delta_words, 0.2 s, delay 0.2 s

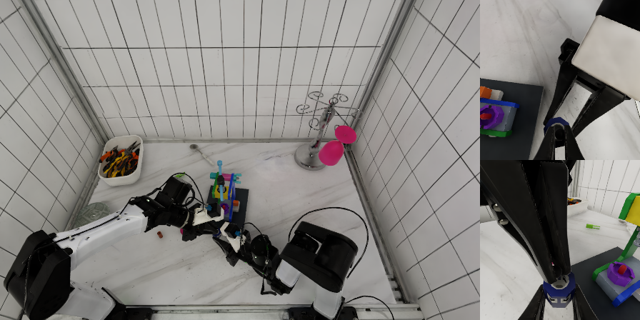R -74 791 351, -82 16 55, 56 0 83, 28. L -90 753 353, 72 69 0, 1 -1 -100, 8. Camera 893, -1 76 65, 100 1 0

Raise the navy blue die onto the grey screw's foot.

R close 28 L right 1 down 2 away 2 tipaway 0 close 8
